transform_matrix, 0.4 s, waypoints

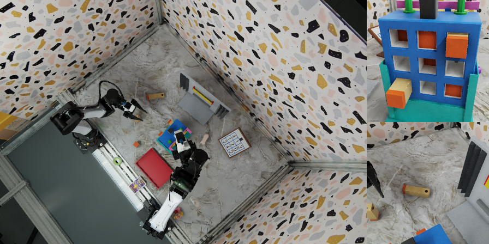R 350 -73 401, 32 82 -47, 93 -36 0, 11. L 288 152 173, 35 -94 -4, -94 -35 0, 43. Camera 289 -169 1508, 10 12 -99, 76 -65 0
right matrix: 0.175 0.932 0.318 0.350 0.438 -0.363 0.822 -0.073 0.882 -0.004 -0.472 0.401; gripper: 0.011
left matrix: 0.016 -0.937 0.348 0.288 -0.033 -0.348 -0.937 0.152 0.999 0.004 -0.037 0.173; gripper: 0.043

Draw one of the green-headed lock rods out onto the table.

right matrix: 0.273 0.892 0.359 0.377 0.560 -0.451 0.695 -0.117 0.783 0.011 -0.622 0.356; gripper: 0.000
left matrix: 0.018 -0.938 0.347 0.288 -0.033 -0.347 -0.937 0.152 0.999 0.005 -0.037 0.173; gripper: 0.044
